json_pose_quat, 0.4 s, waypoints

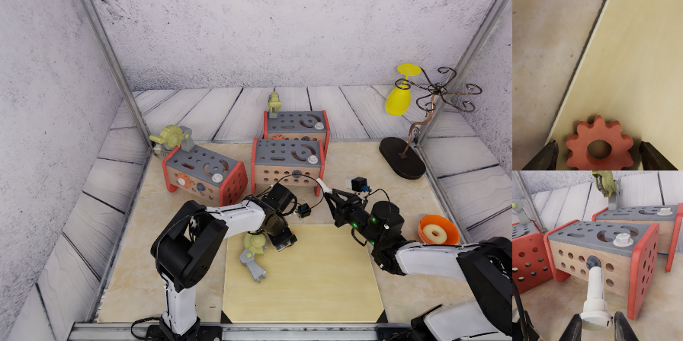R 359 -110 164, 83 54 -13, 51 -84 -19, 26. L 300 22 24, 18 -38 -90, -91 -41 -1, 66. Camera -125 94 848, 65 2 -76, 1 -100 -2
{"right": {"position": [0.359, -0.110, 0.164], "rotation": [0.248, -0.739, -0.142, -0.610], "gripper": 0.026}, "left": {"position": [0.300, 0.022, 0.024], "rotation": [0.114, 0.819, -0.531, 0.186], "gripper": 0.066}}

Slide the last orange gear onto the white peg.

{"right": {"rotation": [0.248, -0.738, -0.142, -0.611], "gripper": 0.010}, "left": {"position": [0.301, 0.022, 0.024], "gripper": 0.037}}
